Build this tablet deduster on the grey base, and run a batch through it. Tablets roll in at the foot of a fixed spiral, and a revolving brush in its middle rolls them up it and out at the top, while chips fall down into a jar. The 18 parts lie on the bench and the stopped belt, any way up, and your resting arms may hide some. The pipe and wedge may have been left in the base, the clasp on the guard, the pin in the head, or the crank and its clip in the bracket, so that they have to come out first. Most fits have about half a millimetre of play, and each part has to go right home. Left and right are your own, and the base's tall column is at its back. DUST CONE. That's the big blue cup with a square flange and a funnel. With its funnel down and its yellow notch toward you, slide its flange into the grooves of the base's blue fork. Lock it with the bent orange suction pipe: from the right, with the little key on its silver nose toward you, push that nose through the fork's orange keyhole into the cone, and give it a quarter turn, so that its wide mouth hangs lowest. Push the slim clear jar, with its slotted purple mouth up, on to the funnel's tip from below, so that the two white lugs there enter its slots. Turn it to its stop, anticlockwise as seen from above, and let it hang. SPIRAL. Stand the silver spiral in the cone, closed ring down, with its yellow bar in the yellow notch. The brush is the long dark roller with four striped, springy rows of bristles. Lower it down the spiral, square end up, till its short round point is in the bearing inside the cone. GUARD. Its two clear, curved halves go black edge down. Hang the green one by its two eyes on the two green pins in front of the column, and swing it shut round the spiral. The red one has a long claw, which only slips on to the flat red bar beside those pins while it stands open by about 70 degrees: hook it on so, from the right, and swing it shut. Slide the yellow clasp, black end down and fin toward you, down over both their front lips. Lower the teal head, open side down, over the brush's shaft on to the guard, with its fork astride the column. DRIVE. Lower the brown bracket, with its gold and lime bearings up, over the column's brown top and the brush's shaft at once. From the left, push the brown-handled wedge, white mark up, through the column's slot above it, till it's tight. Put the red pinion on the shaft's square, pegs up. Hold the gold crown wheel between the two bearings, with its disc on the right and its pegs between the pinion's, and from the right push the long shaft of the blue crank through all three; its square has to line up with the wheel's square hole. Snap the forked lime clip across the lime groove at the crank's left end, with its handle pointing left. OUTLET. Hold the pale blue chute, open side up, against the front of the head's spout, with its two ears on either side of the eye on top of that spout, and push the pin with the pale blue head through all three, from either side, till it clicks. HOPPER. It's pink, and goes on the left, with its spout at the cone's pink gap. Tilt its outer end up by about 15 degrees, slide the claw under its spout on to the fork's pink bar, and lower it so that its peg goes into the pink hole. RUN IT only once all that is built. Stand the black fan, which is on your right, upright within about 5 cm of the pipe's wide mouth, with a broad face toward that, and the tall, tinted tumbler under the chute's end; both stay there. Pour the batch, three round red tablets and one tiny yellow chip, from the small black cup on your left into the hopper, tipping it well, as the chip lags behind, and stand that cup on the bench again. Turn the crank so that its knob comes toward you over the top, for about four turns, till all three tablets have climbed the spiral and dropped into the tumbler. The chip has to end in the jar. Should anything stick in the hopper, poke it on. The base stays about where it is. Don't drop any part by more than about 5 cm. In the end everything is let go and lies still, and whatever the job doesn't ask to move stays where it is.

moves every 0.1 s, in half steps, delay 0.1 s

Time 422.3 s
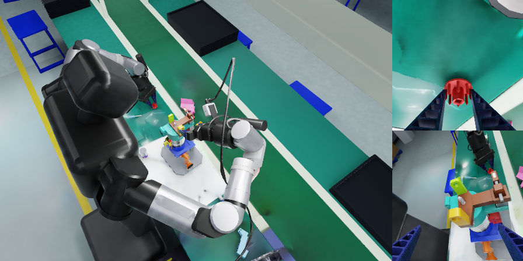C558 R490713385431549554573541555102e514681289 L435800483521597486552501585035e378689465

L519418486498512502490
L540418474498522502490
L551424464495528503490
L561420462501526506490
